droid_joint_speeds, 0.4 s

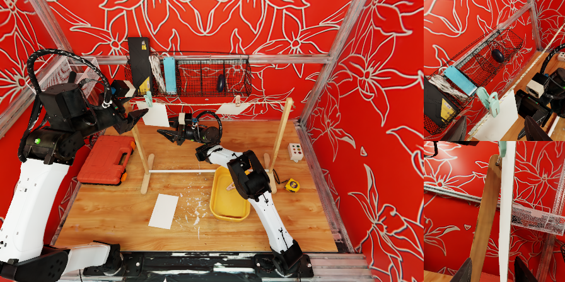R joints 36 140 104 78 -51 20, 406 140 320, -7 91 41, 97 -4 25, 39. L joints -10 74 99 -41 27 33, 340 168 480, 77 -60 -23, -63 -65 -42, 59. Camera -124 -54 871, 64 1 -77, 1 -100 -1

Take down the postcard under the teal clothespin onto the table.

[0.00, 0.00, 0.00, -0.01, 0.01, -0.01, 0.59, 0.00, 0.00, 0.01, -0.01, 0.00, 0.00, 0.38]
